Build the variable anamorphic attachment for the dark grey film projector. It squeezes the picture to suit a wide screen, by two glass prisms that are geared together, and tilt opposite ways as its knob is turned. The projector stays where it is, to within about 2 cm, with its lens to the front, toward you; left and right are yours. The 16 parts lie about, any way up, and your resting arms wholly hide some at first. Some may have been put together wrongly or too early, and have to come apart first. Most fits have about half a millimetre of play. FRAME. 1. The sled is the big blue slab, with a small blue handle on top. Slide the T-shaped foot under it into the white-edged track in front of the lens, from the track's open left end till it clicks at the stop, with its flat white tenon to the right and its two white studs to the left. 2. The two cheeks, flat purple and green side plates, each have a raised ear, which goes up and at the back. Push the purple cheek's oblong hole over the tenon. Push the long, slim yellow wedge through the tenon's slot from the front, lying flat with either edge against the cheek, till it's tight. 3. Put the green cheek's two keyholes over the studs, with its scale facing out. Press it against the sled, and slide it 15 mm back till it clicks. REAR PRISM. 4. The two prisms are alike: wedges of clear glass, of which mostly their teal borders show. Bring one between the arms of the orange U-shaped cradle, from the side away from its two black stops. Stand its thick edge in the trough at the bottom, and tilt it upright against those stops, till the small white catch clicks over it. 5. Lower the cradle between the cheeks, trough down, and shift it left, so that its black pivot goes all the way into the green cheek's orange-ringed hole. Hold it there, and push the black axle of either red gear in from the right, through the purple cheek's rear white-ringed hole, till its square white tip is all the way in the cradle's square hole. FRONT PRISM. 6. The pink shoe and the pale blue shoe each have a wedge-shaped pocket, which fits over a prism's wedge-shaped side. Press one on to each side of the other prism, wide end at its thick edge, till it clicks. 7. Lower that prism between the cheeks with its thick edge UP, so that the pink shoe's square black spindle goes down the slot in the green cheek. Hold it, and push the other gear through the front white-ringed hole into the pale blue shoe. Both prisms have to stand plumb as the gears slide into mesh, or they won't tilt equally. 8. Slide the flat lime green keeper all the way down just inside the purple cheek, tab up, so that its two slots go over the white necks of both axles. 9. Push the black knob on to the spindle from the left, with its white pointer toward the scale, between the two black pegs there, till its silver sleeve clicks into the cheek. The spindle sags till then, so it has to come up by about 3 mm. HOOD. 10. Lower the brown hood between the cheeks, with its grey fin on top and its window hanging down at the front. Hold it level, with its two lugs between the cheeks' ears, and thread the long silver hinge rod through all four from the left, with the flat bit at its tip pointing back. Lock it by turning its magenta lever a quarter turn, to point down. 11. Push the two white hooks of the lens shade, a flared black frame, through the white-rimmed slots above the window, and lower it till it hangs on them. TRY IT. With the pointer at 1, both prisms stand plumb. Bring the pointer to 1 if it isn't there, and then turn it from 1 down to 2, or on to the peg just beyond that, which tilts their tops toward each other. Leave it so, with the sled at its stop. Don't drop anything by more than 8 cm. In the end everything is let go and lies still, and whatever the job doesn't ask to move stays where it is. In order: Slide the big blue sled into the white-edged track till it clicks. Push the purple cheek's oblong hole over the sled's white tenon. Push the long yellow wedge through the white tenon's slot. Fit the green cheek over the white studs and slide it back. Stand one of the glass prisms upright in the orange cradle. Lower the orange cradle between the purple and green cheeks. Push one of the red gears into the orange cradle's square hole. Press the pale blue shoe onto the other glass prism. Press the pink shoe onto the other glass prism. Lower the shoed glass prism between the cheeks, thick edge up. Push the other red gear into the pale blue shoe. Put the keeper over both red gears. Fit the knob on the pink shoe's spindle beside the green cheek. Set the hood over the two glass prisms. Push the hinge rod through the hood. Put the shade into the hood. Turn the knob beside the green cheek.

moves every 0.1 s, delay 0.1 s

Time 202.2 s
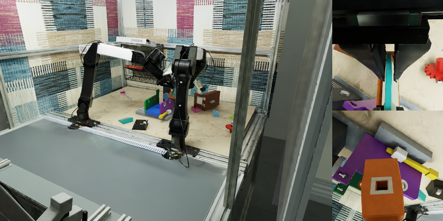C522 R523601574451582530494531405013 L514593571572566522494537407013

R501501502 L501498498
R501501502 L501498498
R501502502 L501498498
R501501502 L501498498
R500501502 L501499498
R501501502 L501499498
R501502502 L501499498
R500501502 L501499498
R501502502 L501499498
R501501502 L501499499
R500501502 L501498499
R501502503 L501499499
R500502504 L501499499
R500502504 L501499499
R501502504 L501498498
R501502503 L501499498
R501502503 L501498498
R500502503 L501499498
R501502503 L501499498
R501502503 L501499498
R501501503 L501499498
R501502503 L501499498
R501501503 L501499498
R501502502 L501499497
R501502502 L501499497
R501502502 L501499497
R502501501 L501499497
R503500499 L501499497
R503499497 L501499498
R503498496 L501499498
R502497494 L501499498
R502496492 L501499498
R502495491501500500490 L501499498
R502495490502501500490 L501499498
R502495490504501500490
R501496491506501500490
